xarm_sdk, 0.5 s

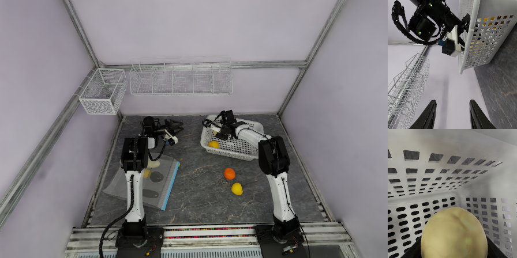R 559 -103 58, 58 19 -79, 79 -35 50, 65. L 532 135 139, 22 -97 0, -1 0 -100, 43. Camera -116 78 886, 64 -2 -77, -2 -100 0
right.set_servo_cartesian([559.0, -103.3, 58.0, 147.4, -20.8, 79.2])
right.set_gripper_position(573)
left.set_servo_cartesian([532.2, 135.3, 139.1, -90.0, -0.5, -167.1])
left.set_gripper_position(379)

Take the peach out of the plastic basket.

right.set_servo_cartesian([557.5, -106.9, 94.7, 144.4, -22.6, 81.4])
right.set_gripper_position(535)
left.set_servo_cartesian([532.1, 135.3, 139.3, -90.0, -0.5, -167.1])
left.set_gripper_position(388)
